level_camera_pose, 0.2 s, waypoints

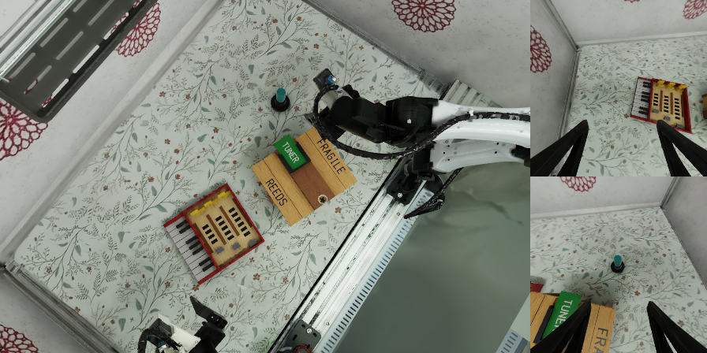R 131 791 318, -49 70 52, 73 -1 69, 71. L -173 757 -151, -57 64 51, 67 1 75, 89. Camera 985, 0 98 19, 100 0 0
R533698330451570552573499569071 L457689212443564551567501575089

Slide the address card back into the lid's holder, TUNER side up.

R539694334443567549565500576072
